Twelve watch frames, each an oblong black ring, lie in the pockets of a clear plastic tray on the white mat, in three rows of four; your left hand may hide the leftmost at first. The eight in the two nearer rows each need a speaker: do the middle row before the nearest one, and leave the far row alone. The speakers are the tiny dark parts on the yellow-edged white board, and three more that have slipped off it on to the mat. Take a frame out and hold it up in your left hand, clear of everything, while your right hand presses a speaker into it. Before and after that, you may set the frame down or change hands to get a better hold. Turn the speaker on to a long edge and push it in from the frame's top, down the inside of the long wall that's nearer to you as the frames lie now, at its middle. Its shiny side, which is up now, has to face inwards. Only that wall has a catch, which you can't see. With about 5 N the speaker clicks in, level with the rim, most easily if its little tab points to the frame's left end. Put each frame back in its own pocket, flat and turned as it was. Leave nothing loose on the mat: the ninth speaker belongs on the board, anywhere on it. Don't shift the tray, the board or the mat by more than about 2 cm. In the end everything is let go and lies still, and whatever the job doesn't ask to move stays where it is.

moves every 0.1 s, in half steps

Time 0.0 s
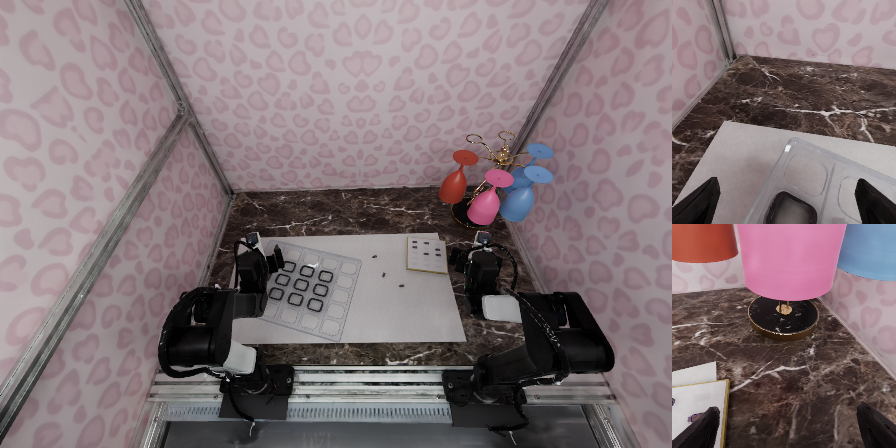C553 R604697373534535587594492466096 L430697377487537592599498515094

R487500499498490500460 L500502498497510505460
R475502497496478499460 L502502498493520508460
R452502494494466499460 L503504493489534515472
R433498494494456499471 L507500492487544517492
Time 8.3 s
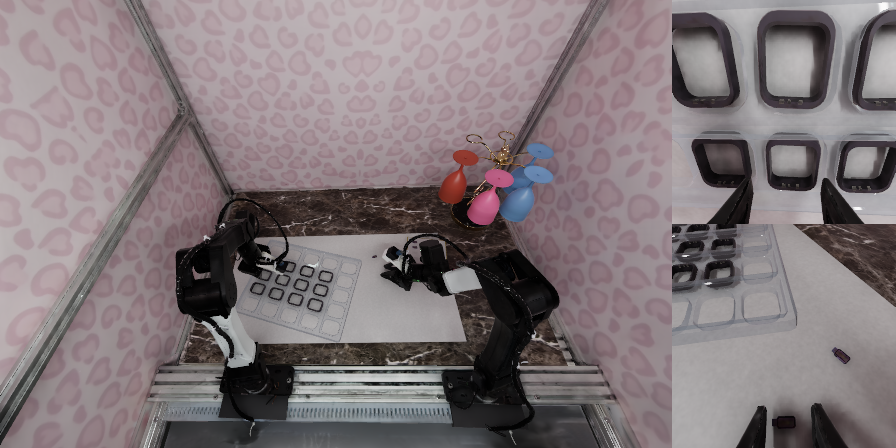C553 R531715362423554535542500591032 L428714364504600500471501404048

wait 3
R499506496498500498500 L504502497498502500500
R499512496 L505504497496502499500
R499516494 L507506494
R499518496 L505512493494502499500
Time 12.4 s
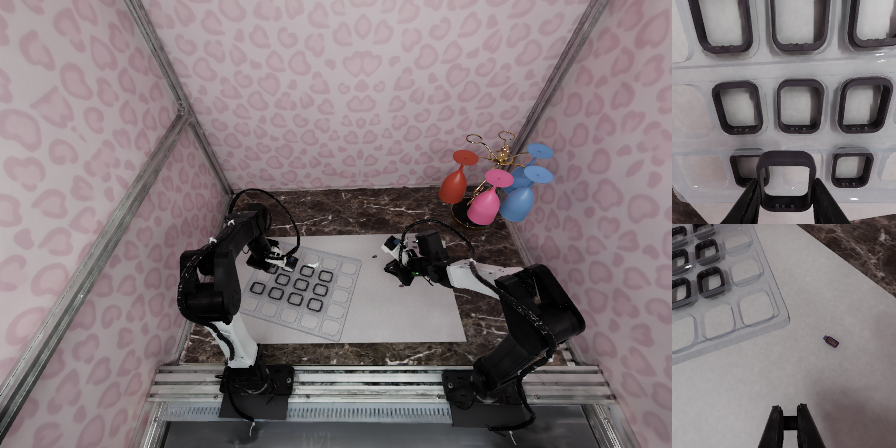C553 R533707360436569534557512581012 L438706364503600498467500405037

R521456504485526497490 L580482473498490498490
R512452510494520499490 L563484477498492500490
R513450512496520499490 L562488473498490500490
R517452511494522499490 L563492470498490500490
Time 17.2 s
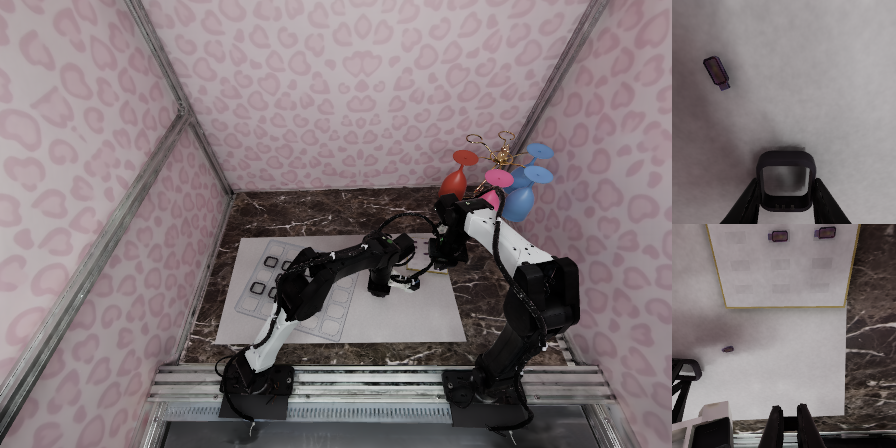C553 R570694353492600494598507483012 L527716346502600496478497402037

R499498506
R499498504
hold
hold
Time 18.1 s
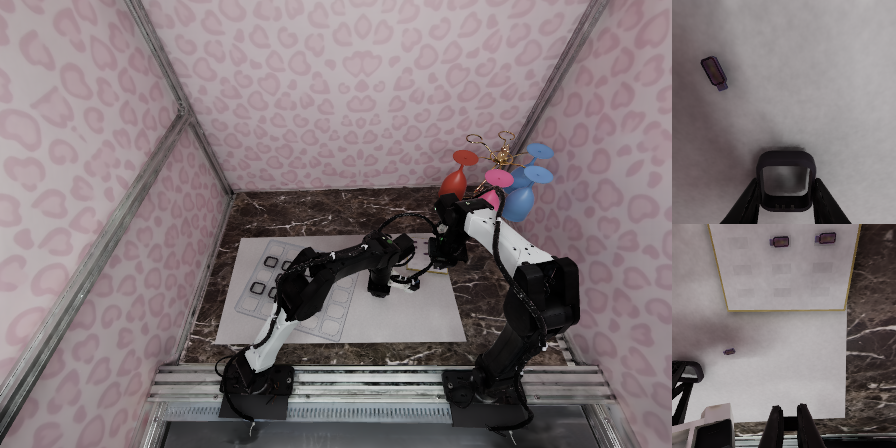C553 R570694354492600495598507483012 L527716346502600496478496402039

L500498500500500500510
L500498500500500500505
hold
hold
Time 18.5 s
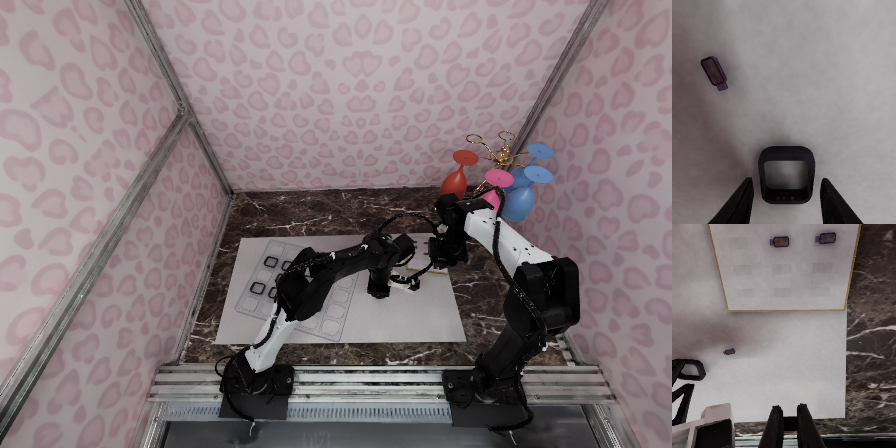C553 R570694354492600495598507483012 L527716346502600496478496402047

hold
hold
L500488500500500500510
L500478500500500500510
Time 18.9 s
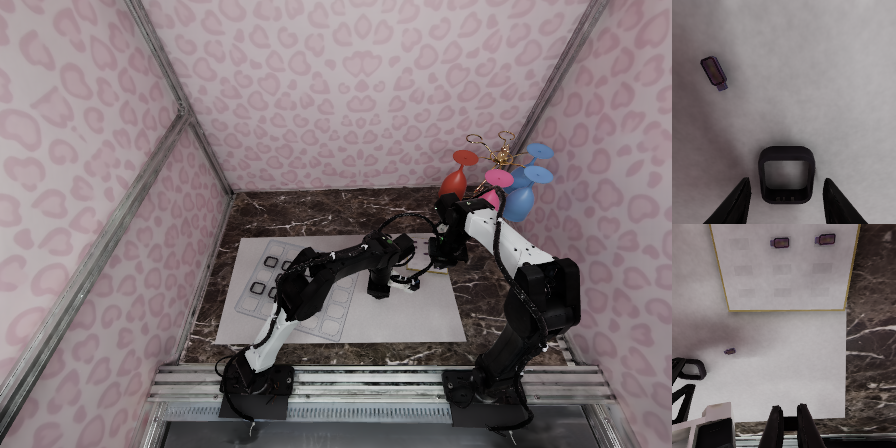C553 R570693354492600496598507483012 L527716346502600496478496402054

L500474502505492493525
L505472503509482486519
L505470505515472476510
L512460510520464467500
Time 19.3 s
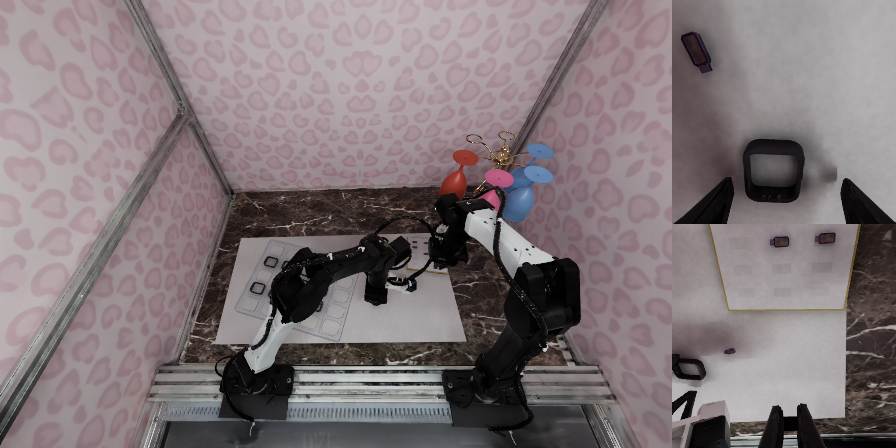C553 R570694354492600495598507483012 L524717344504600497486497401075

L522454518524460460500
L530452524527458455500
L532456526527456455500
L532458526528456457500
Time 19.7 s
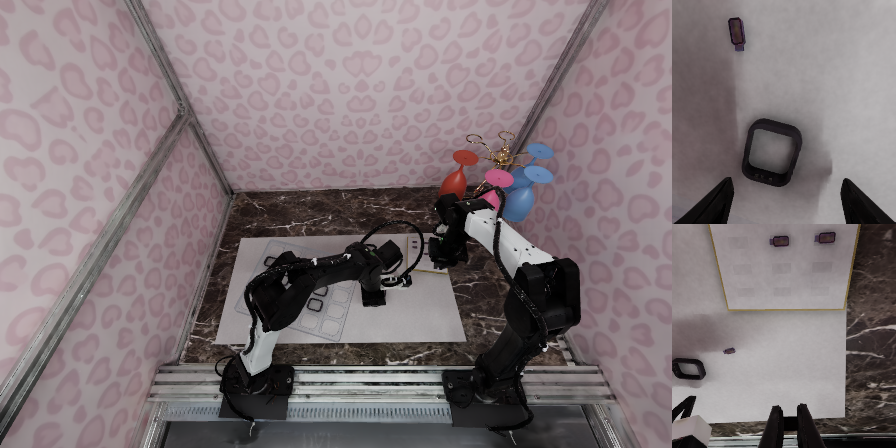C553 R570694353492600495598507483012 L523715343517598506506505400075

L535456529530454457500
L533452530532454457500
L529450533532452457500
L530448535534452456500
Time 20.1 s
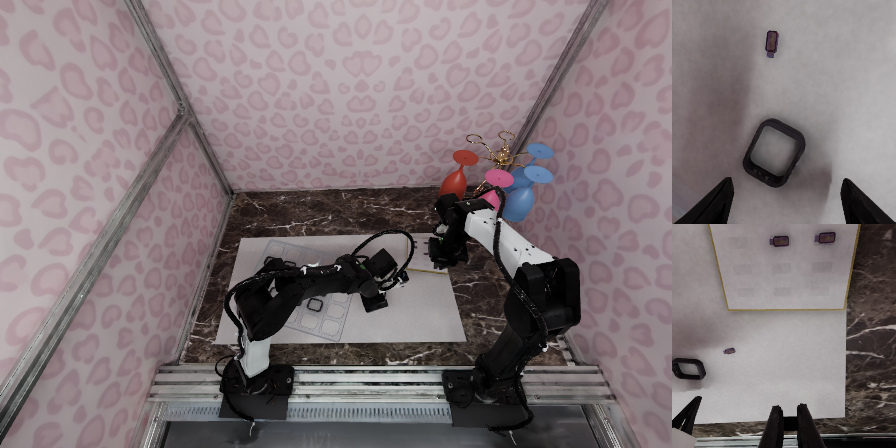C553 R570694353492600495598507483012 L524714342528594520527512405075

L530446537533452454500
L528446535533452454500
L529444533533450454500
L529442533533450454500
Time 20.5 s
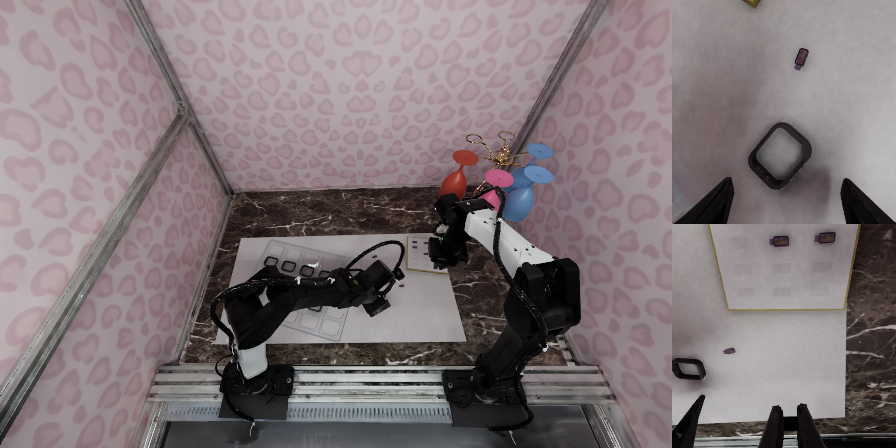C553 R570694353492600495598507483012 L525713342535587535548516414075

L529446531533450454500
L527450531533448452500
L523452532533446452500
L521452532535446452500
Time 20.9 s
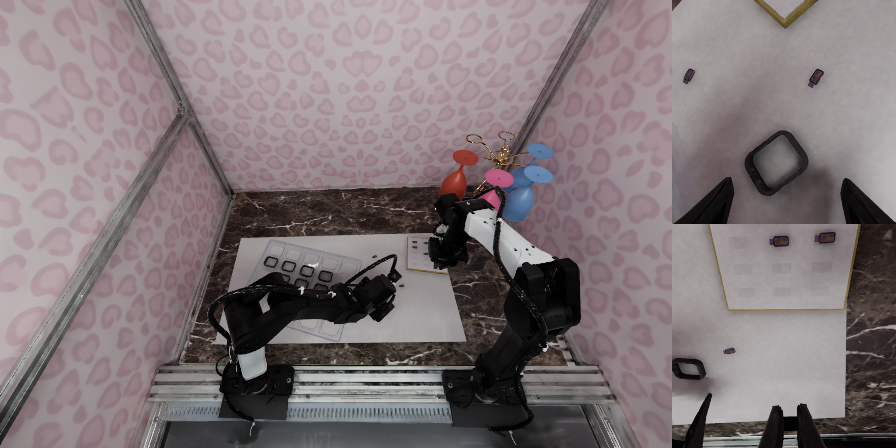C553 R570694353492600495598507483012 L526713341538577551566516427075

L517454533535446452500
L513460534533446452500
L509468533531446455500
L505472532529446455500
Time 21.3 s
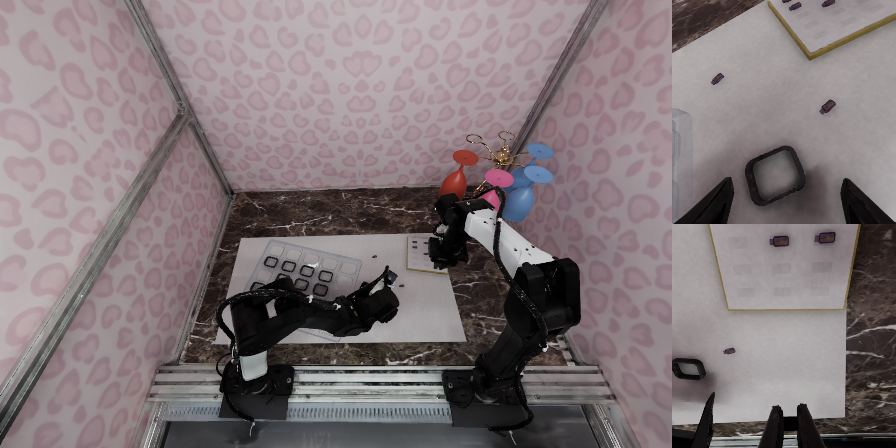C553 R570694353492600495598507483012 L528712342537564567582511444075

L500470529529446455500
L498468527529444455500
L497468525530448457500
L495470524527452462500
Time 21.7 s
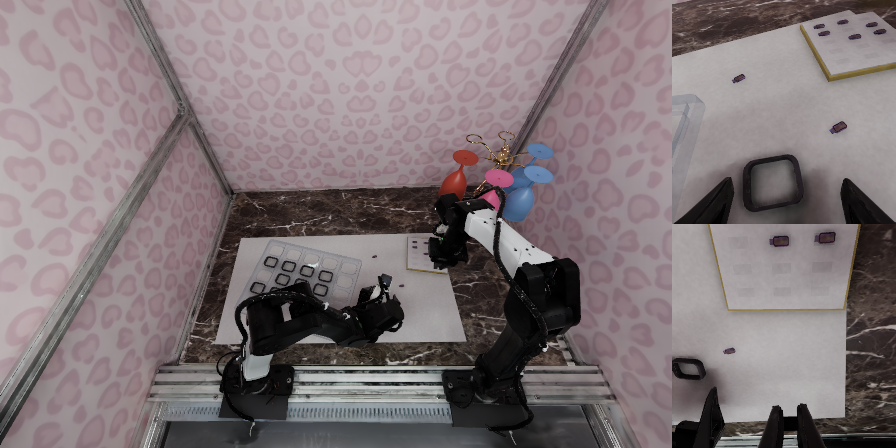C553 R570694353492600495598507483012 L529713343531553579592504461075

L492480522521464473500
L492488520517474482500
L496486519514482487500
L497492515511486494500
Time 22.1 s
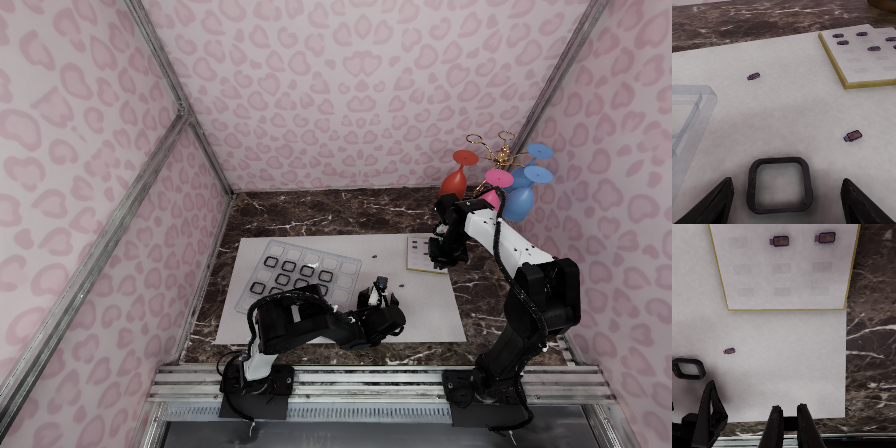C553 R570694353492600495598507483012 L527715344525547584596499472075

L499494513509488496500
L498496511507490496500
L500498510508492498500
L500496510508492498500
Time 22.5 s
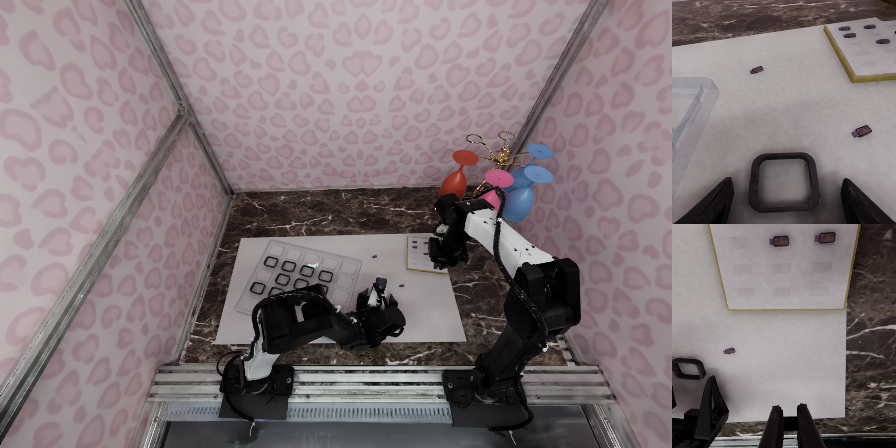C553 R570694353492600495598507483012 L526717344524548584596501473075

L500496510508492498500
L500494510508492498500
L500496510508492498500
L500494510508494498500
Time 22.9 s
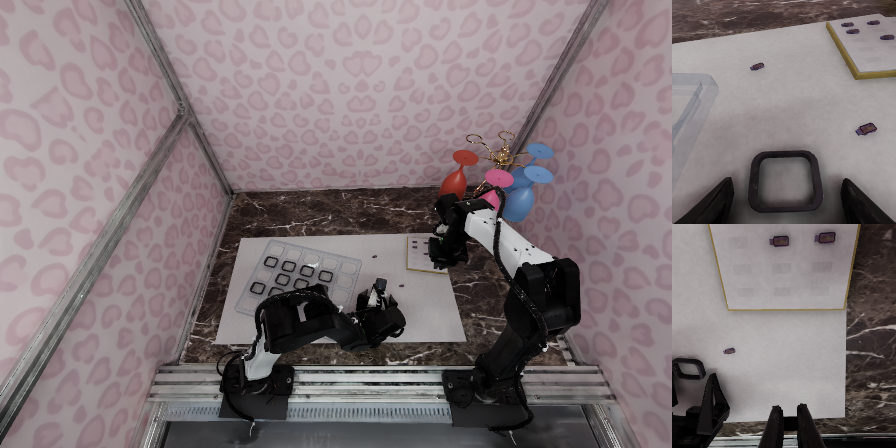C553 R570694353492600495598507483012 L526718344523548585596501474075

L500494508508494500500
L499494506508494500500
L497494507506494501500
L498494509506494501500
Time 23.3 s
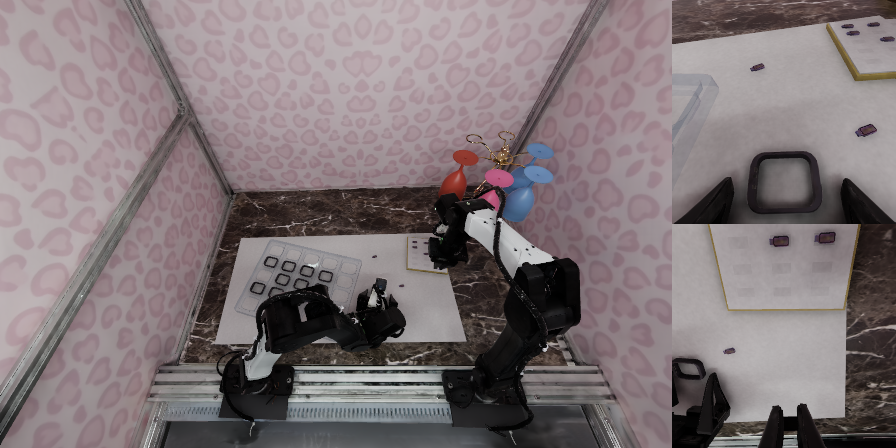C553 R570694353492600495598507483012 L526718344523547585597501474075

L498494509506494501500
L497494507506496501500
L499494504
L498496502
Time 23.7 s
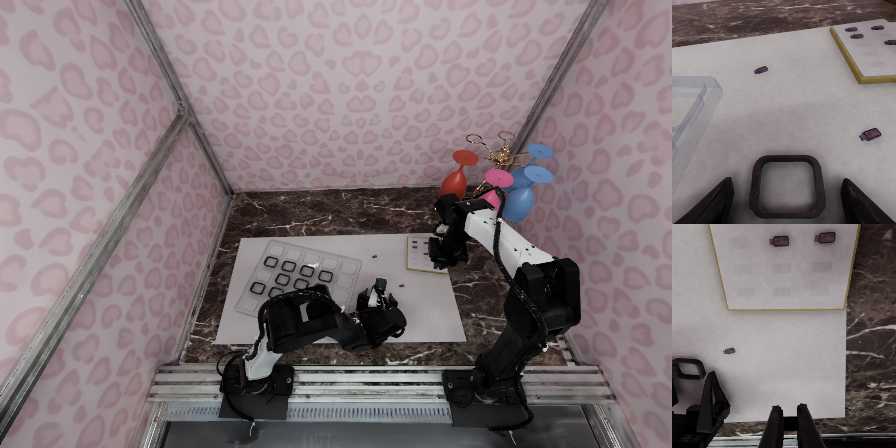C553 R570694353492600495598507483012 L526718345521546586597502476075

L500496502
L502496502
L502496502
L502496500
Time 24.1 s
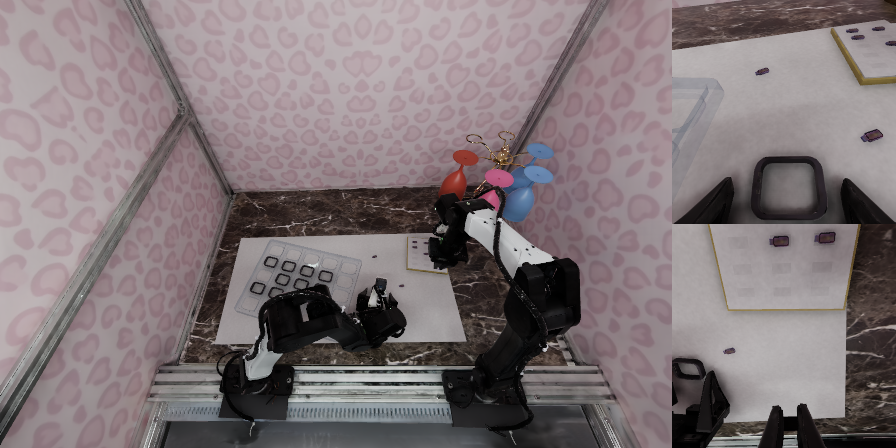C553 R570694353492600495598507483012 L526718345520545587597502476075

L502496500
hold
hold
L500498500500500498460
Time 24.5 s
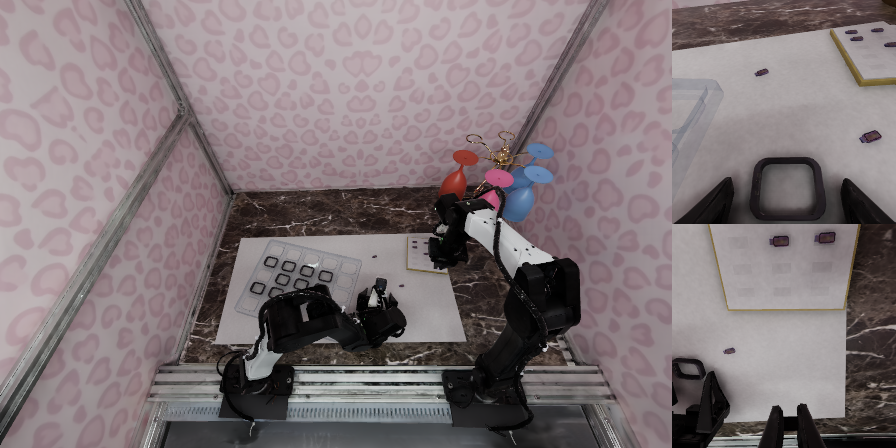C553 R570694353492600495598507483012 L526717345521545587597502476066

L500498500500500500460
L500500500500500500460
L500500500500500500460
L500500500500500500460
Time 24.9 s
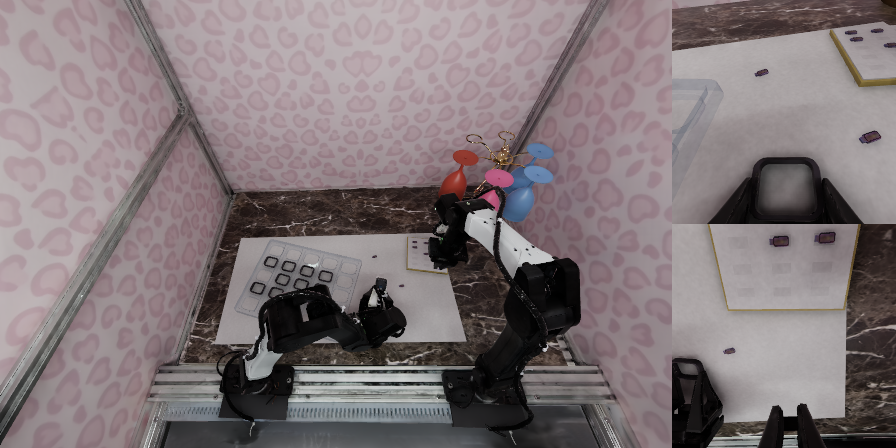C553 R570694353492600495598507483012 L526717345521545587597502476047

L500500500500500500460
L500476500
L500454500
L501428514510498500490
L506406529520498498490
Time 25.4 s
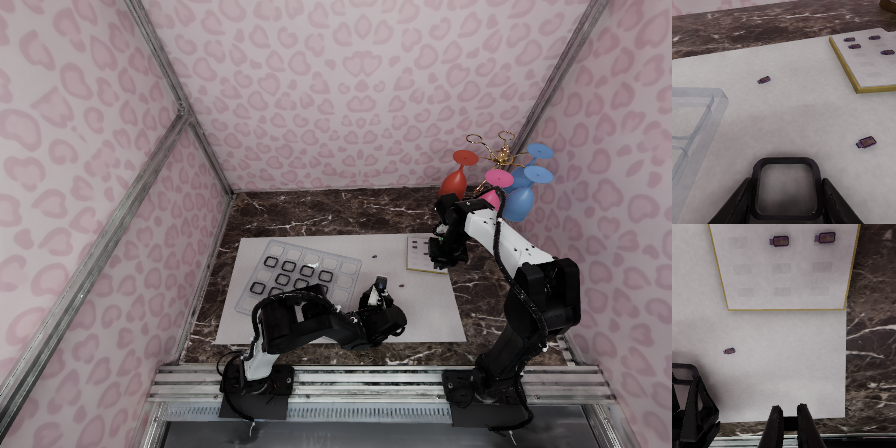C553 R570694353492600495598507483012 L526713346521544588597503476047

L506420529520498498490
R485496507 L510430549528498498490
R470494512500500502490 L511432571536496497490
R470492514 L510440569536496495490
